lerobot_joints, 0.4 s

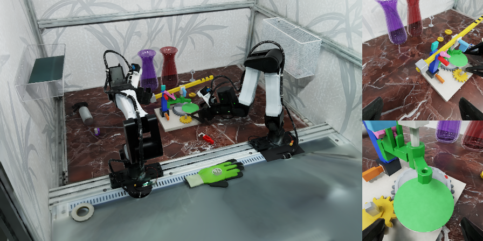R joints 43 102 17 63 2 1, 285 -58 45, 71 59 -38, 64 -77 0, 92. L joints 3 41 38 -31 35 21, 248 219 219, 70 -54 -46, -61 -79 0, 93. Camera -805 397 861, 76 -26 -60, -32 -95 0
{"right_j1.pos": 42.6, "right_j2.pos": 101.7, "right_j3.pos": 16.5, "right_j4.pos": 63.2, "right_j5.pos": 2.4, "right_j6.pos": 0.8, "right_grip.pos": 97, "left_j1.pos": 3.5, "left_j2.pos": 40.6, "left_j3.pos": 37.8, "left_j4.pos": -31.4, "left_j5.pos": 35.4, "left_j6.pos": 21.5, "left_grip.pos": 99}

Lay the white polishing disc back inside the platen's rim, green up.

{"right_j1.pos": 43.0, "right_j2.pos": 98.2, "right_j3.pos": 12.7, "right_j4.pos": 64.2, "right_j5.pos": 2.7, "right_j6.pos": 1.1, "right_grip.pos": 94, "left_j1.pos": 3.5, "left_j2.pos": 40.6, "left_j3.pos": 37.8, "left_j4.pos": -31.4, "left_j5.pos": 35.4, "left_j6.pos": 21.5, "left_grip.pos": 100}
